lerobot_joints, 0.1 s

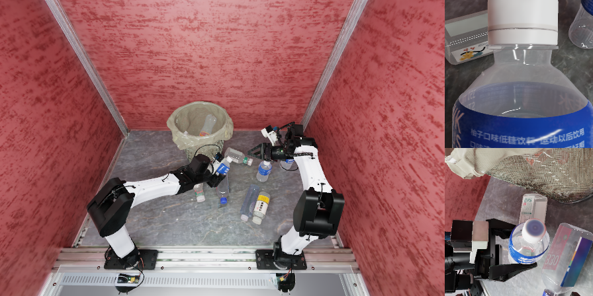R joints -7 93 85 -61 -62 -10, 355 -198 261, 27 85 -45, 40 -52 -75, 62. L joints -45 101 64 0 2 1, 342 -50 130, 53 -59 -61, -74 -67 0, 57. Camera -126 -60 885, 64 -1 -77, 0 -100 1
{"right_j1.pos": -6.8, "right_j2.pos": 93.3, "right_j3.pos": 84.6, "right_j4.pos": -60.7, "right_j5.pos": -62.0, "right_j6.pos": -9.8, "right_grip.pos": 68, "left_j1.pos": -44.6, "left_j2.pos": 101.4, "left_j3.pos": 63.8, "left_j4.pos": 0.1, "left_j5.pos": 2.2, "left_j6.pos": 1.4, "left_grip.pos": 63}

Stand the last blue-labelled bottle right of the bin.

{"right_j1.pos": -6.9, "right_j2.pos": 93.4, "right_j3.pos": 84.6, "right_j4.pos": -60.6, "right_j5.pos": -62.7, "right_j6.pos": -10.2, "right_grip.pos": 69, "left_j1.pos": -45.2, "left_j2.pos": 100.1, "left_j3.pos": 65.4, "left_j4.pos": 3.5, "left_j5.pos": 3.7, "left_j6.pos": 1.8, "left_grip.pos": 51}
